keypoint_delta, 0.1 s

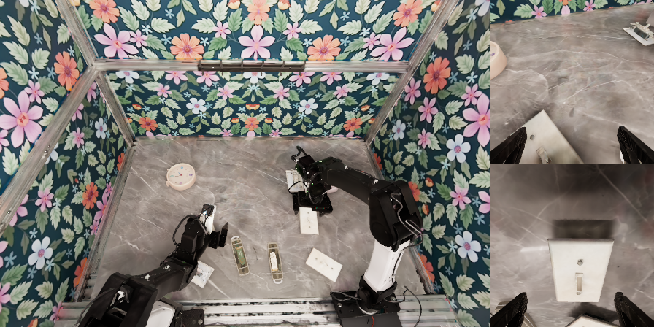R 248 857 437, -1 99 -12, 100 0 -6, 86. L -97 839 391, 29 48 83, 95 -1 -32, 91. Camera 923, 1 79 61, 100 -2 0

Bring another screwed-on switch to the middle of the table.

R505507494493498485502498483 L500500500504500499496500502
